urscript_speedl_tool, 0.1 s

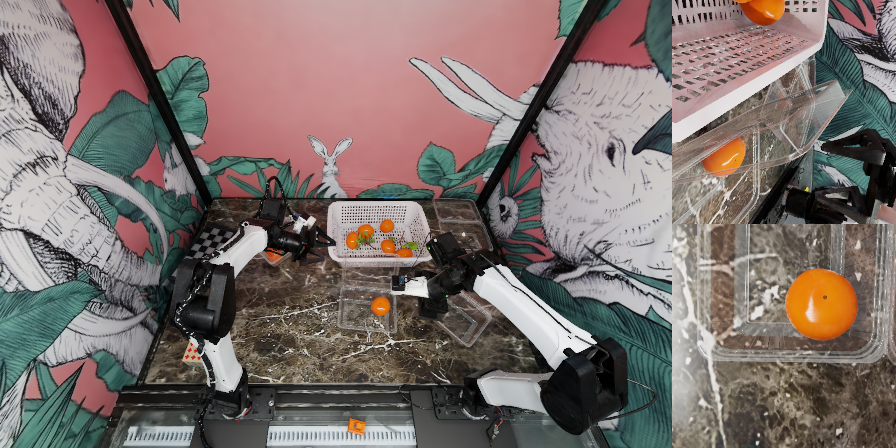R 224 732 339, -36 93 7, 8 -4 100, 80. L -20 694 481, 92 40 2, 40 -92 1, 79. Camera 882, 1 77 64, 100 -1 0

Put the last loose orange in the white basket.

speedl(in_tool([0.025, -0.001, 0.018, -0.03, -0.17, -0.06]), a=5) # right
rq_move(38) # right
speedl(in_tool([0.088, -0.058, -0.075, 0.41, 0.32, -0.08]), a=5) # left
rq_move(39) # left
